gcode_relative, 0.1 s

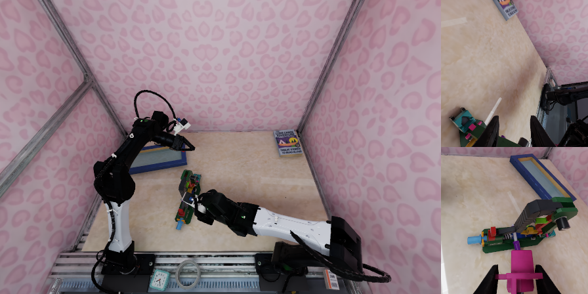R 179 21 194, 48 66 -58, 88 -39 28, 40. L 425 66 232, -5 -87 -49, -56 -38 73, 35. Camera -114 -80 884, 64 1 -77, 0 -100 -2

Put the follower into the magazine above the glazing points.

T1 G91 G1 X12.7 Y-6.0 Z1.0 A1.0 B-1.2 C0.9 S0.0
T2 G91 G1 X-0.1 Y-0.7 Z0.2 A0.0 B0.0 C0.0 S35.4
